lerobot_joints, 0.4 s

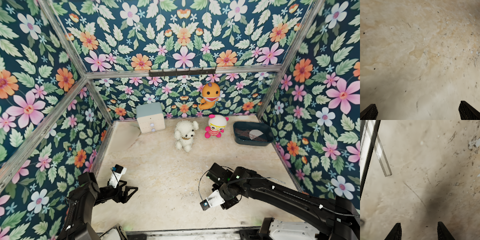R joints 50 75 52 -61 -3 -64, 140 -128 90, 1 11 -99, 91 40 6, 40. L joints 33 67 35 -52 49 53, 214 295 91, 45 -60 -66, -48 -79 38, 91. Camera -47 37 824, 69 0 -73, -3 -100 -3
{"right_j1.pos": 49.9, "right_j2.pos": 74.9, "right_j3.pos": 52.2, "right_j4.pos": -61.4, "right_j5.pos": -3.4, "right_j6.pos": -64.3, "right_grip.pos": 44, "left_j1.pos": 32.8, "left_j2.pos": 67.1, "left_j3.pos": 34.6, "left_j4.pos": -52.2, "left_j5.pos": 49.0, "left_j6.pos": 53.1, "left_grip.pos": 99}

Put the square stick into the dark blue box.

{"right_j1.pos": 63.3, "right_j2.pos": 78.0, "right_j3.pos": 50.7, "right_j4.pos": -57.5, "right_j5.pos": -3.9, "right_j6.pos": -55.8, "right_grip.pos": 43, "left_j1.pos": 32.8, "left_j2.pos": 67.1, "left_j3.pos": 34.6, "left_j4.pos": -52.2, "left_j5.pos": 49.0, "left_j6.pos": 53.1, "left_grip.pos": 100}
